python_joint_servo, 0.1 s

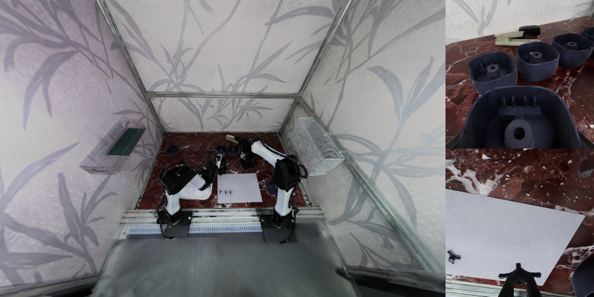R joints 27 112 91 -77 -2 12, 292 -138 108, -14 -2 -99, 27 -96 -1, 10. L joints -42 108 32 55 -21 -5, 361 48 85, 88 -34 -32, -37 -93 -2, 84. Camera -140 32 867, 63 0 -78, 3 -100 2
right.servo_j([0.478, 1.958, 1.595, -1.348, -0.042, 0.213])
right.gripper.move(0.010)
left.servo_j([-0.738, 1.877, 0.567, 0.962, -0.365, -0.091])
left.gripper.move(0.084)

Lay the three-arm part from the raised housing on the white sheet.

right.servo_j([0.499, 1.788, 1.311, -1.192, 0.065, -0.439])
right.gripper.move(0.004)
left.servo_j([-0.618, 1.921, 0.653, 0.921, -0.519, -0.153])
left.gripper.move(0.077)
